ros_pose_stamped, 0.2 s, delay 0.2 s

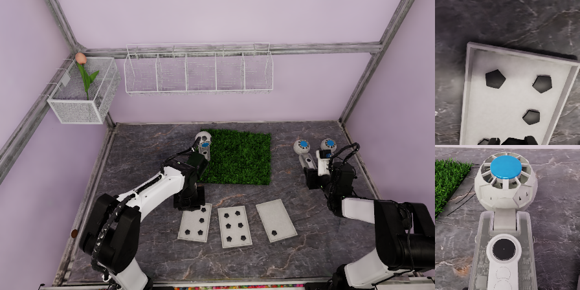R 411 -306 80, 87 13 -47, 11 -99 -6, 47. L 269 151 71, 4 -6 -100, 5 -100 6, 18. Camera -120 67 878, 64 -1 -77, -2 -100 -1
right_pose: {position: {x: 0.4113, y: -0.3056, z: 0.0797}, orientation: {x: -0.858, y: -0.034, z: -0.510, w: 0.054}}
right_gripper: {position: 0.0465}
left_pose: {position: {x: 0.2687, y: 0.1512, z: 0.0706}, orientation: {x: 0.999, y: 0.027, z: 0.021, w: 0.028}}
left_gripper: {position: 0.0176}

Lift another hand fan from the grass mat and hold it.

right_pose: {position: {x: 0.3907, y: -0.2837, z: 0.1010}, orientation: {x: -0.853, y: -0.108, z: -0.484, w: 0.162}}
right_gripper: {position: 0.0013}
left_pose: {position: {x: 0.2924, y: 0.0977, z: 0.1298}, orientation: {x: 0.994, y: 0.004, z: 0.057, w: 0.093}}
left_gripper: {position: 0.0118}
